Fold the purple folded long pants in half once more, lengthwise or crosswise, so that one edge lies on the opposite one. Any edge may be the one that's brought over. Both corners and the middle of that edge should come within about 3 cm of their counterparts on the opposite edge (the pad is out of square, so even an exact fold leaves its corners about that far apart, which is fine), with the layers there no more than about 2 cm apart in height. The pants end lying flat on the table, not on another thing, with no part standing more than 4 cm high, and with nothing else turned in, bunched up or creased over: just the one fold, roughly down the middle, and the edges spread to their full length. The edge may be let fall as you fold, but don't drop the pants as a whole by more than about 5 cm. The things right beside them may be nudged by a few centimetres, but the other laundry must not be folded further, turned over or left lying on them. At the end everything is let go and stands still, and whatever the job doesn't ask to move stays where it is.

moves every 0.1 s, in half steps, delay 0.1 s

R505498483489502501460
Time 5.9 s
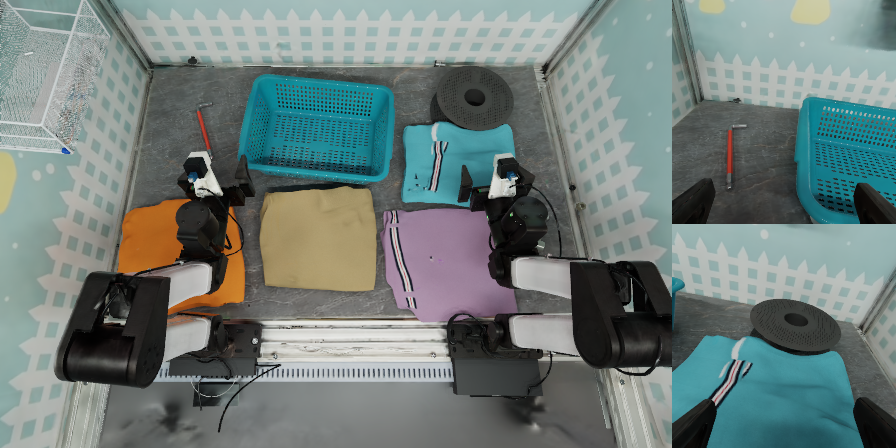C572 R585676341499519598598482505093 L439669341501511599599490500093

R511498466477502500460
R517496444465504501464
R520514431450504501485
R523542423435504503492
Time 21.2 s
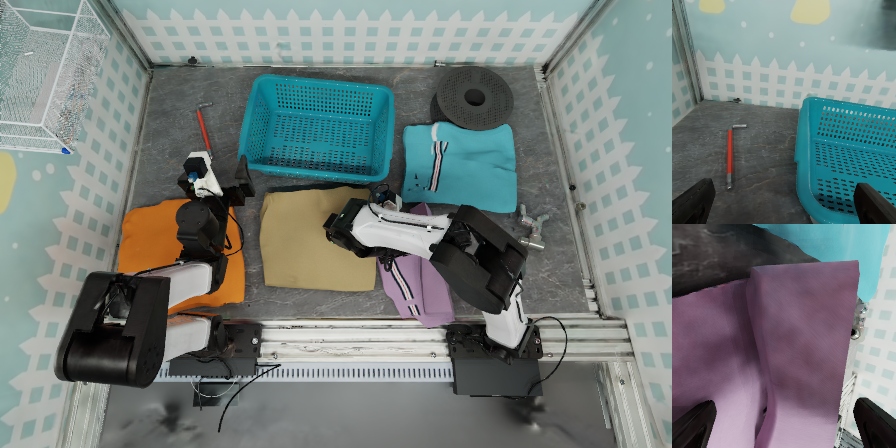C572 R550696302572566520566425508093 L439669341501511599599490500093

R530512506502500492500
R528512505
R526512505
R526512505
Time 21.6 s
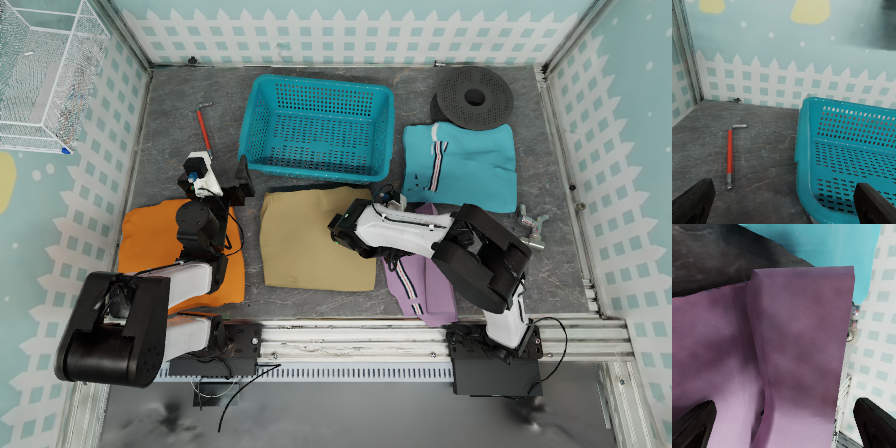C572 R553696303574564522564423508093 L439669341501511599599490500093

R526512505
R526512505
R524512504
R520512503
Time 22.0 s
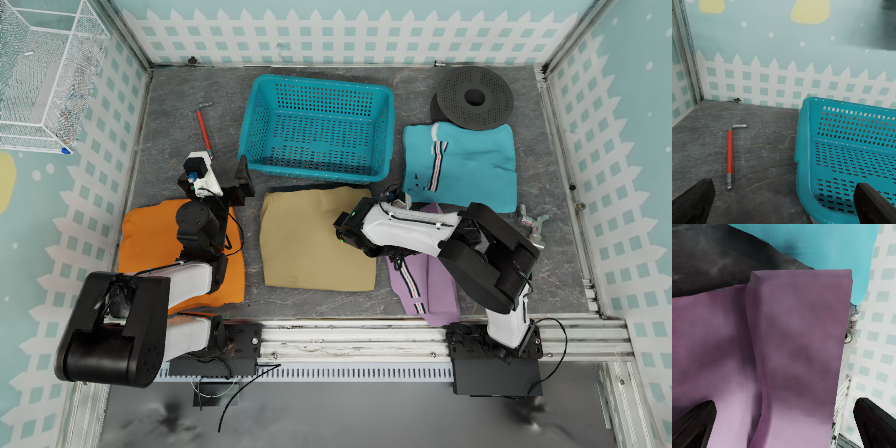C572 R556696303574564522564423508093 L439669341501511599599490500093

R514512502
R510512501
R510512501
R510512501
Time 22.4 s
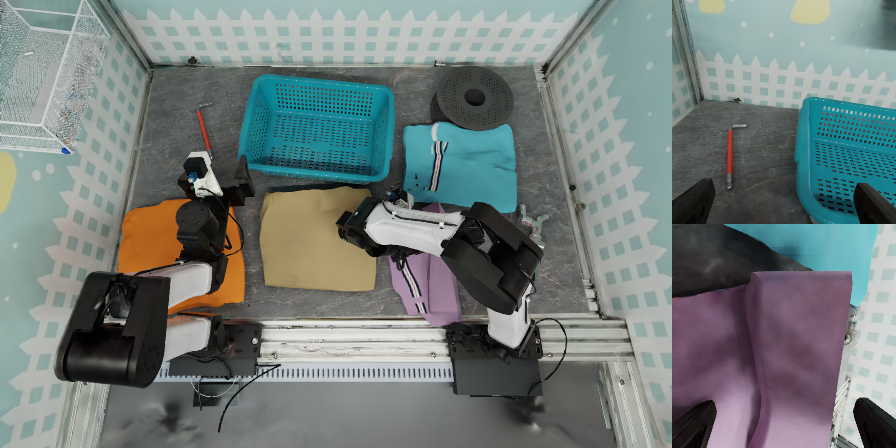C572 R557696303574564522564423508093 L439669341501511599599490500093

R510512501
R510512501
R510512501
R508502500
R508492500
R525492500
R539494500499504498500
R552496499499506496500
R556498500499506496500
R547498502
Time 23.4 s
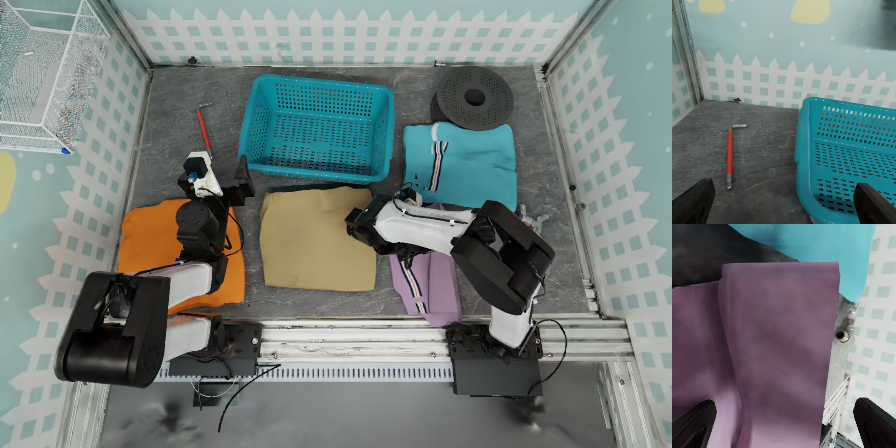C572 R562696303574564519564424506093 L439669341501511599599490500093

R541498503501502496500
R528494503
R519492505
R511486505
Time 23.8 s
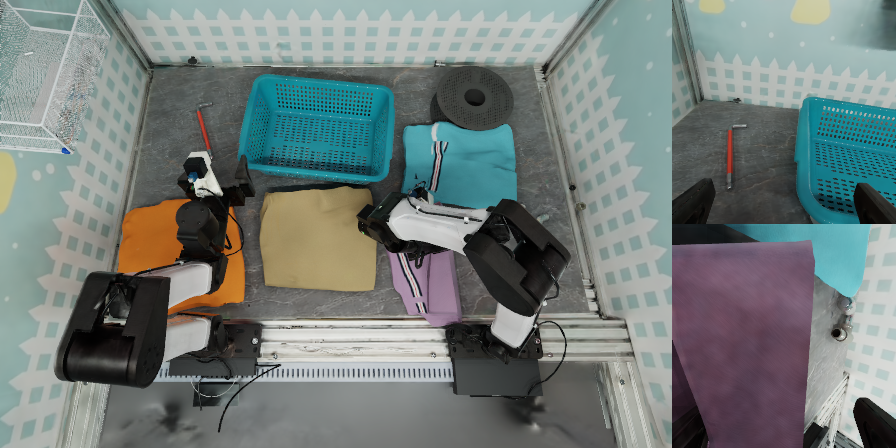C572 R567696302575564517565424505093 L439669341501511599599490500093

R505480503
R491478502501500498500
R479476503502502499500
R465478501501504504500
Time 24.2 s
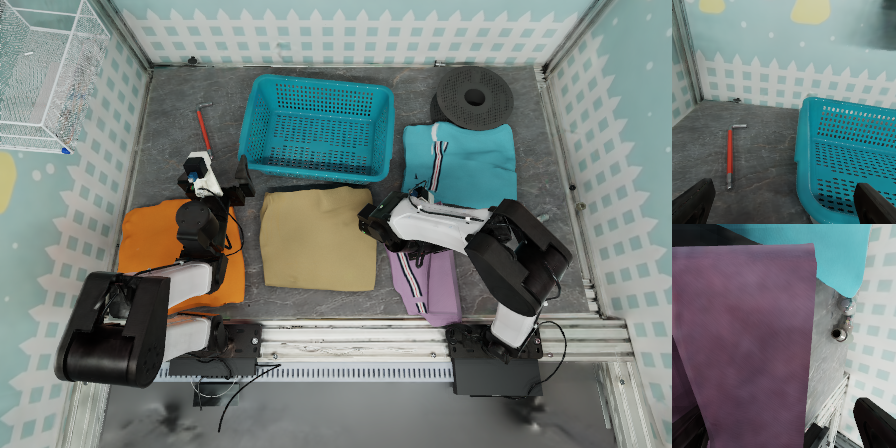C572 R566696303574565517565424504093 L439669341501511599599490500093

R455486496500506508500
R451496489495508511500
R450504485495508511500
R467506485495506505500
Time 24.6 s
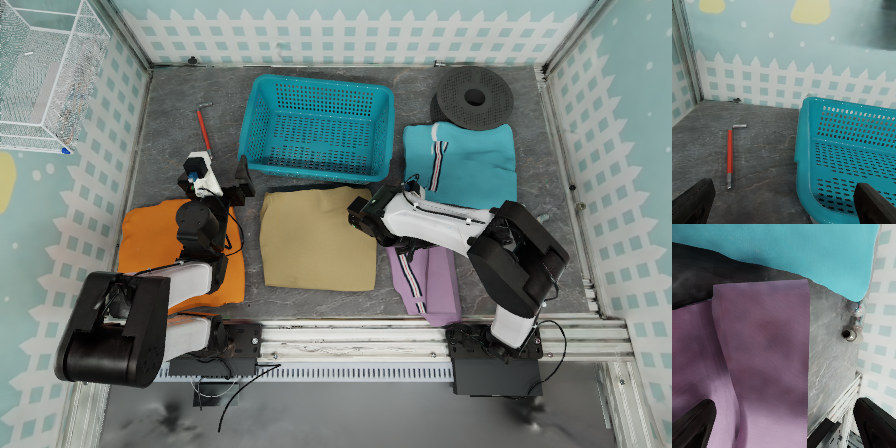C572 R559694305569571517572430501093 L439669341501511599599490500093

R471506484493504502500
R474506487495504503500
R472504490495504503500
R478502490495502503500
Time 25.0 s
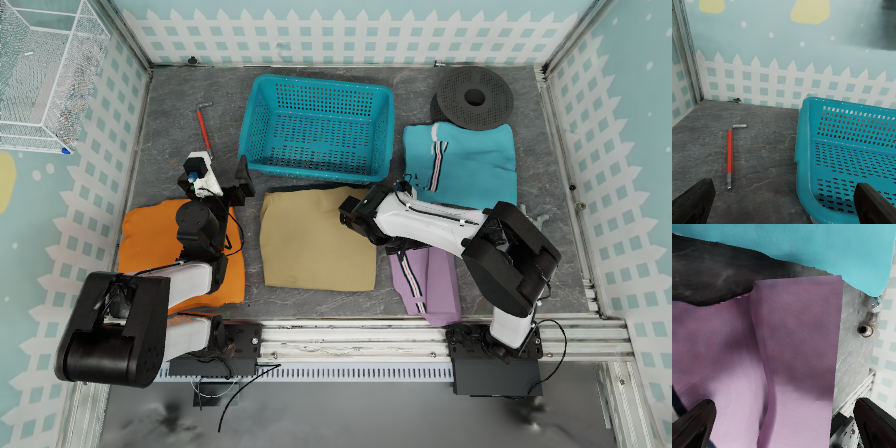C572 R553695304565575515576434501093 L439669341501511599599490500093

R480502490496502501500
R484500491496502501500
R481498493497500503500
R481496493
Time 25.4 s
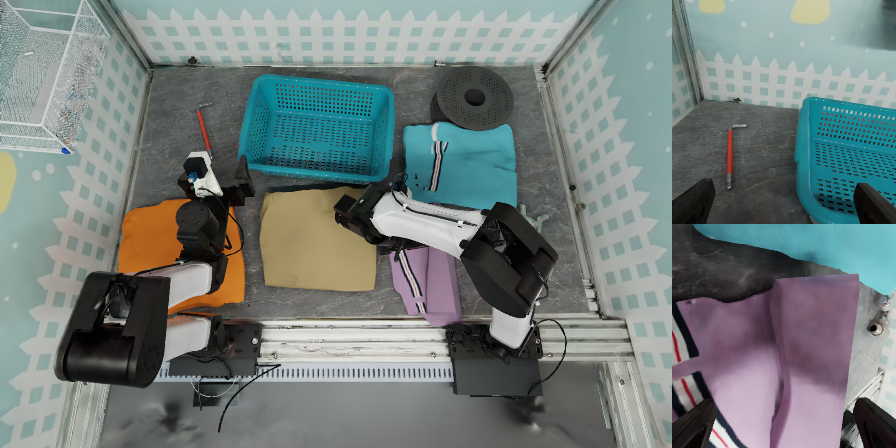C572 R550695304562577514578438501093 L439669341501511599599490500093

R481496493498500501500
R485496494
R493498494
R498498493
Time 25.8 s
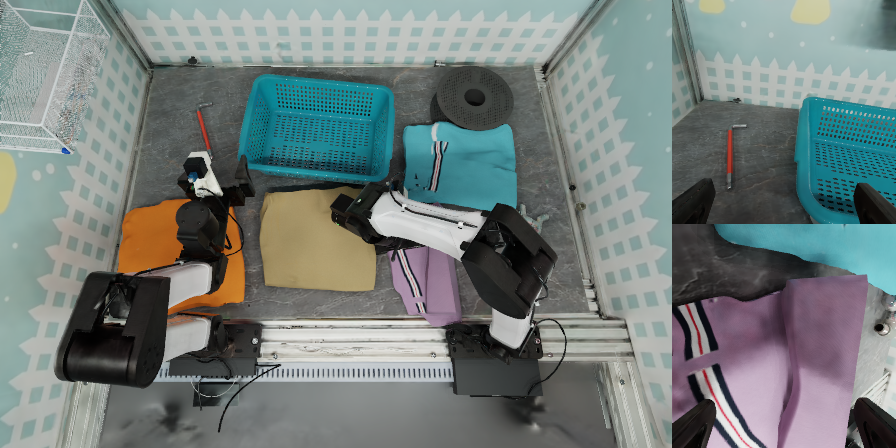C572 R547695304559579514580440501093 L439669341501511599599490500093

R500498494
R500498494
R500498494
R499498496
R501500496
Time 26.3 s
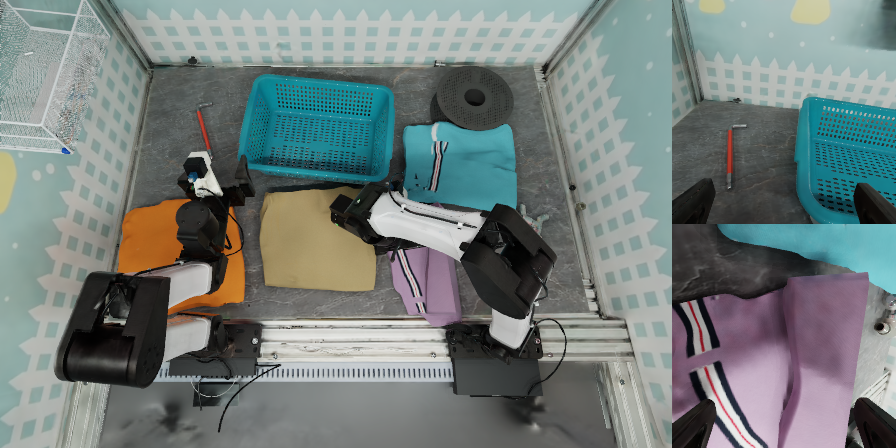C572 R547694303559579514580440501093 L439669341501511599599490500093

R503500497
R503500497
hold
hold
